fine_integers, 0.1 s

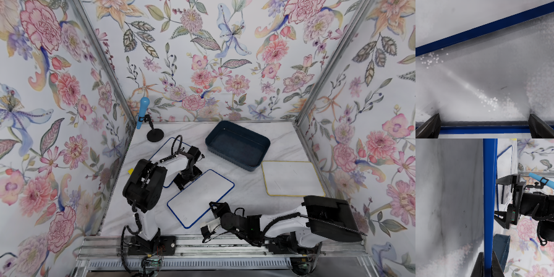R 145 45 92, 68 59 -44, 33 29 90, 6. L 295 166 14, 5 1 -100, 66 -75 2, 94. Camera -124 61 886, 64 0 -77, -1 -100 -1
14532,4534,9211,9657,21374,13352,596,29525,16615,1424,29346,11088,750,9380

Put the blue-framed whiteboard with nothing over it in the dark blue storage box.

14531,4533,9208,9659,21375,13351,0,29076,16710,1858,29371,11098,198,9380
